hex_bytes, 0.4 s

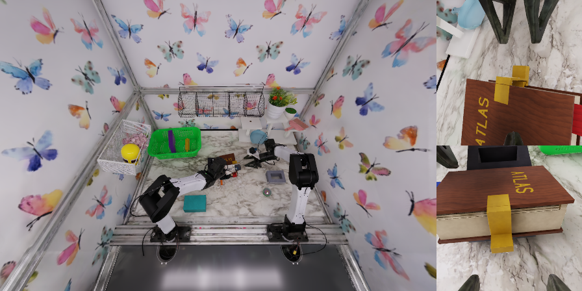R 189 799 524, -88 48 2, 3 2 100, 52. L 68 760 458, 54 55 64, 29 59 -75, 0. Camera 888, 0 77 64, 100 0 0

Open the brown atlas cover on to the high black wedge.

8007F68067F980480574D7FA7FF803800800800FFF
